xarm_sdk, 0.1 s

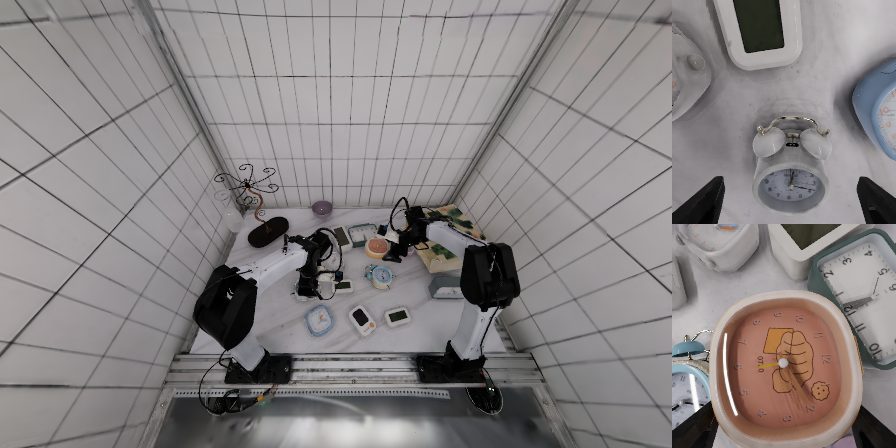R 410 -157 88, 14 55 -83, 96 -29 -2, 92. L 259 151 81, 0 1 -100, -100 5 0, 92. Camera -54 60 800, 65 0 -76, 0 -100 0
right.set_servo_cartesian([410.0, -156.8, 87.7, -178.3, -34.3, 72.4])
right.set_gripper_position(849)
left.set_servo_cartesian([259.5, 150.5, 81.4, 179.8, 0.3, -92.9])
left.set_gripper_position(841)

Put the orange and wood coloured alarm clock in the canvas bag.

right.set_servo_cartesian([428.3, -155.3, 116.8, -185.4, -37.3, 61.6])
right.set_gripper_position(801)
left.set_gripper_position(846)
